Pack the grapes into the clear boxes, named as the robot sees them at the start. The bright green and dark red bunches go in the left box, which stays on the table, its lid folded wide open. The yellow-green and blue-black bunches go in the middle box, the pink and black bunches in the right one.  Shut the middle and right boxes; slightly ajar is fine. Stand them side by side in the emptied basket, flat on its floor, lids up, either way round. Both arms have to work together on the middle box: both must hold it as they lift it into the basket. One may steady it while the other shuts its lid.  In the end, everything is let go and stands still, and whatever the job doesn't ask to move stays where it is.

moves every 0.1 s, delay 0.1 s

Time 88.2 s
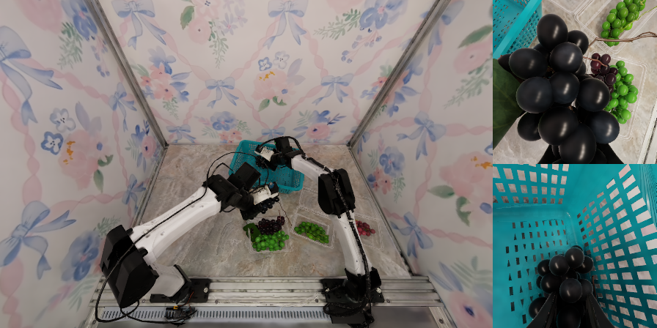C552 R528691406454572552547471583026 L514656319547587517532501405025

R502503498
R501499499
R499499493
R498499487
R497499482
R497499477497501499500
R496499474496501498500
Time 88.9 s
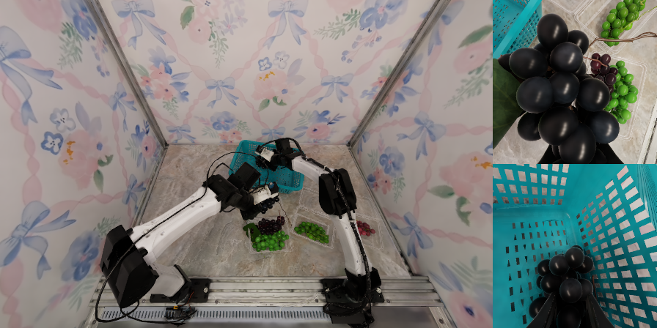C552 R529690406453570554548469582026 L514656319547587517532501405025

R494499470495500498500
R494500474494499498500
R493500478494498498500
R493499481491495499515
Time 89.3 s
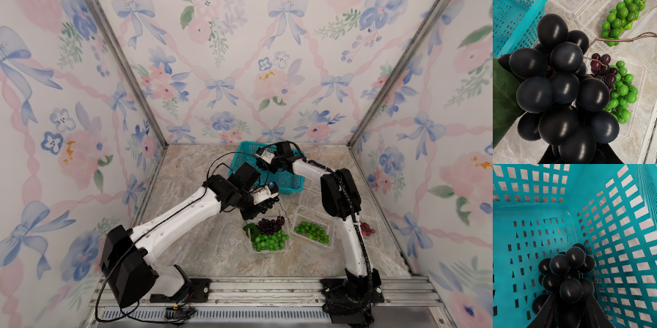C552 R529690403455570556550467581026 L514656319547587517532501405025

R493500480488493499515
R493498481486490500526
R494497484486489500518
R493497485486487501526
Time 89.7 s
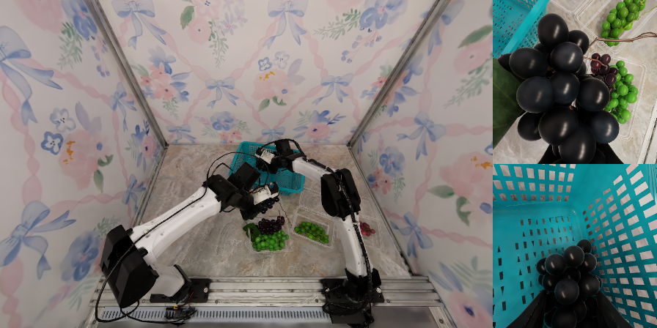C552 R528691400454575547546475585057 L514656319547587517532501405025

R494494487488487502517
R495490488489487503525
R496488490489487503517
R496488491492489503509
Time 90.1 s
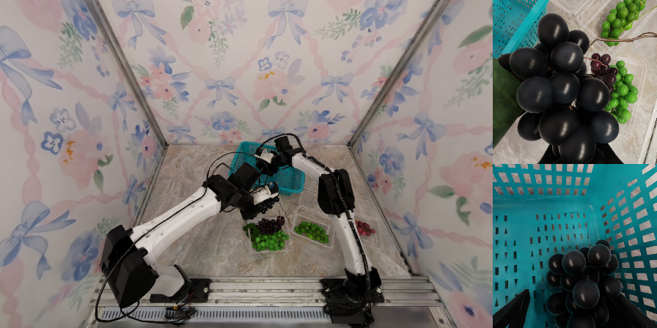C552 R528693399450580534539486591089 L514656319547587517532501405025

R496487491496492503500
R496490490498494502500
R495492491499495502500
R495494492499496502500
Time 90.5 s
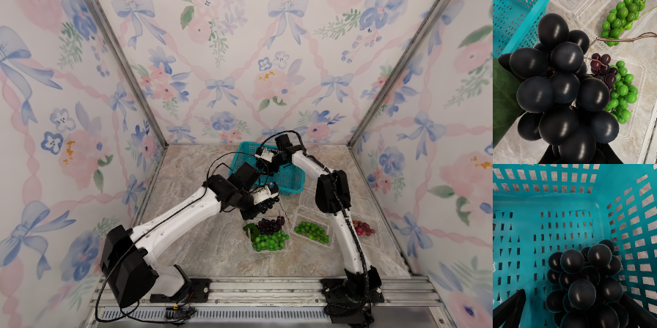C552 R528693399448580530536488593090 L514656319547587517532501405025

R495497492499496502500
R494498492498496502500
R494498491498496502500
R494498490498496502500
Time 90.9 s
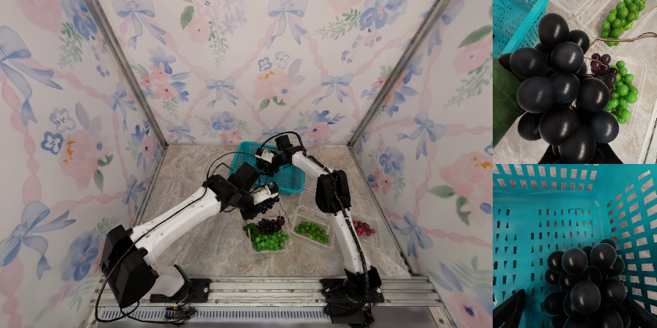C552 R528694399448580531535487593090 L514656319547587517532501405025

R494499490498496502500
R494497490497496502500
R495496491498496501500
R496496492498497500500
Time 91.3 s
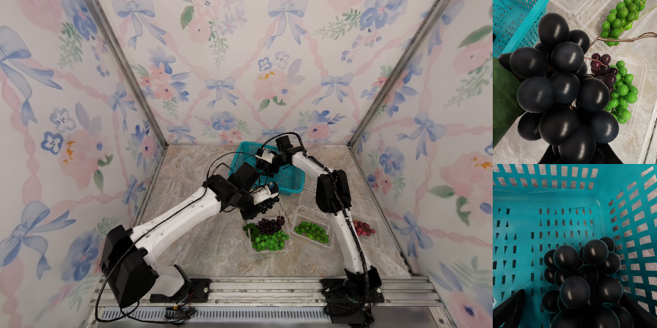C552 R529695399447579530535488593090 L514656319547587517532501405025

R496496492498497500500
R496496492498497501500
R496497492498497501500
R497497493498497500500
R497497494499498500460
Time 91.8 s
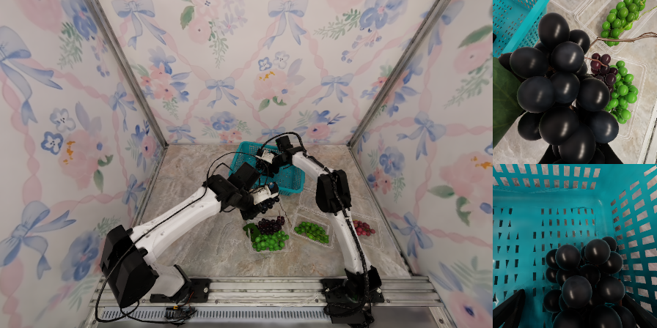C552 R528695398446579529535489593090 L514656319547587517532501405025

R497496496500498500460
R497495500501499500460
R497495501502500500474
R497494503502500501483
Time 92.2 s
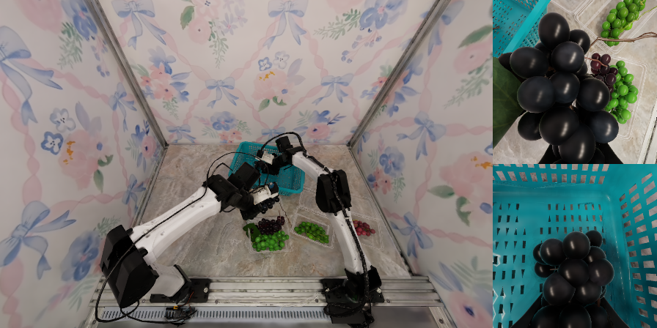C552 R528696395446581524532494594034 L514656319547587517532501405025

R499493507504501501492
R499493507504501501493
R499493507504501501494
R499493507504501501494
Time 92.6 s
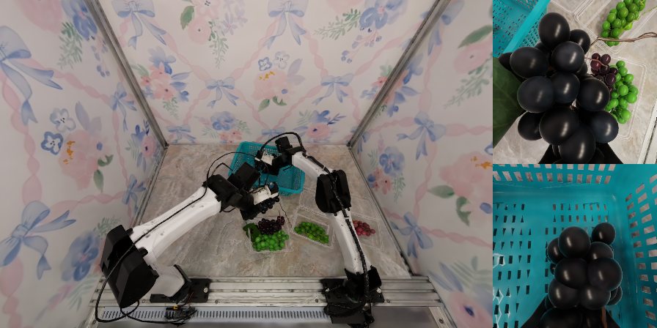C552 R528696395446580524532493594032 L514656319547587517532501405025

R500494506503501500504
R500494505
R500494504
R500494504
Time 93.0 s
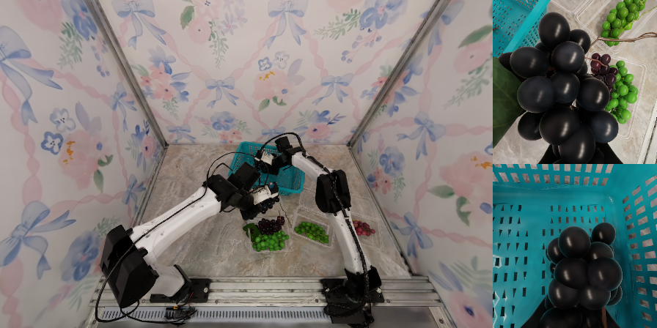C552 R528696396446580526532492594032 L514656319547587517532501405025

R500494503
R500495503
R500495503
R500495503
R500495502
R499495501
R498496500
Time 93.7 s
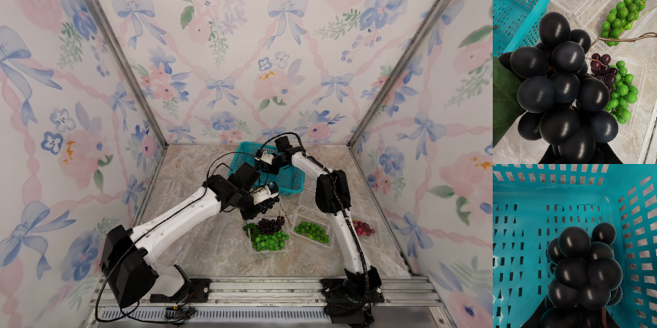C552 R528696397447581527533490594032 L514656319547587517532501405025

R498496500
R499497500
R499499499
R499500498
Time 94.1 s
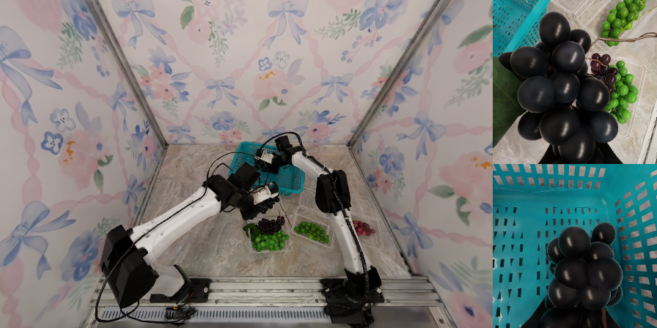C552 R528695397447580528533489594032 L514656319547587517532501405025

R499500498
hold
hold
hold
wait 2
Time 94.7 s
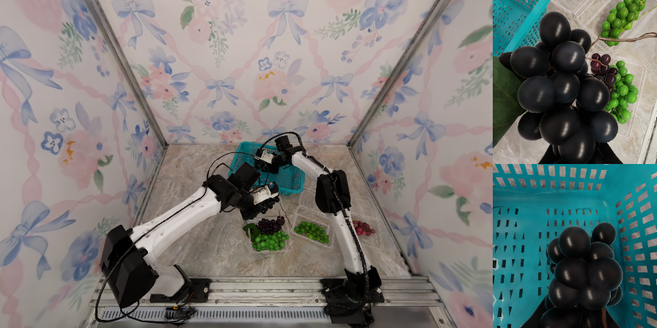C552 R528695397446580527533490594032 L514656319547587517532501405025

hold
R501505499500500500490
R501509499
R501509504
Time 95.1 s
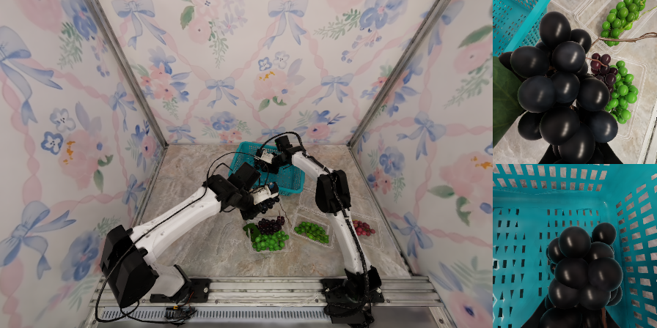C552 R528696397446580527533491594032 L514656319547587517532501405025

R501506509501500501504
R500504514
R500510515
R502522507497500499490
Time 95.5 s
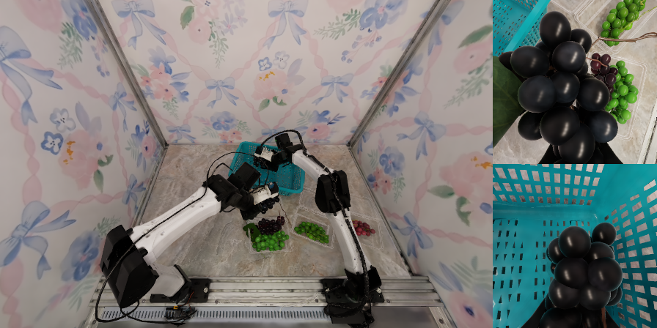C552 R525689401443576531533486593032 L514656319547587517532501405025

R506531499495500497490
R508526494494500497504
R507516496496500498500
R507501495497500498500
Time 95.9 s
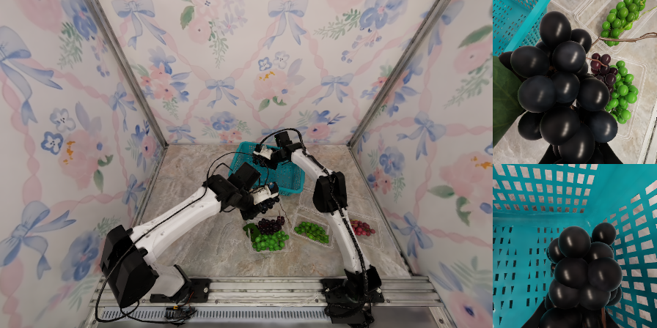C552 R525690402444577530532487594032 L514656319547587517532501405025

R506486494499500499500
R505485495
R504469497503500501500
R503457498506500502500
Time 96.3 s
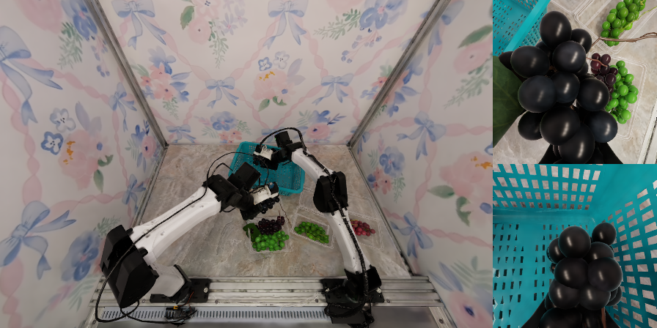C552 R526687400444577529532488594032 L514656319547587517532501405025

R503451497507500503500
R503463498506500503500
R502464499506500503500 L500500500500500500504
R502466500506501503500
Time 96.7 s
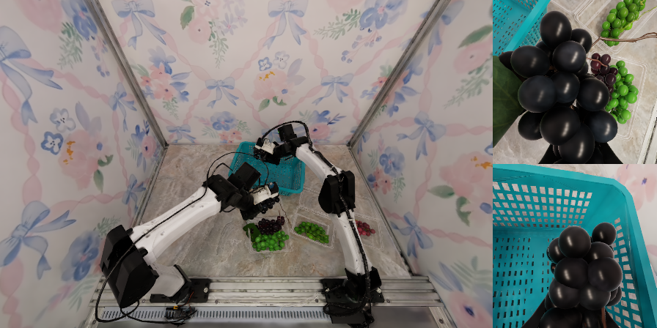C552 R526673399441574534532483593032 L514656319547587517532501405024

R502462500507501503500 L500500500500500500490
R502469501506501503500
R504463499507504503500 L500500500500500500504
R507461496506506504500
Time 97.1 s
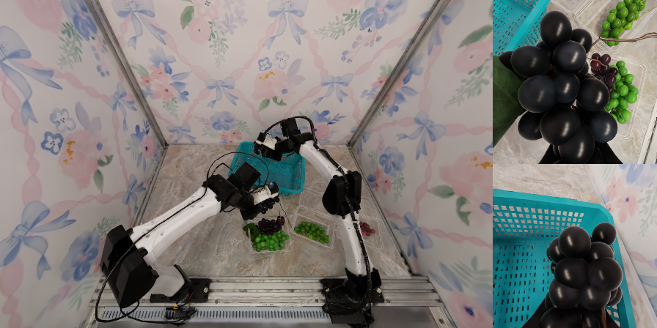C552 R526664398440571537533479592032 L514656319547587517532501405024

R508462495506508504500 L500500500500500500490
R515468493505515503500
R521478490503521503500 L500500500500500500504
R527491487500527502500
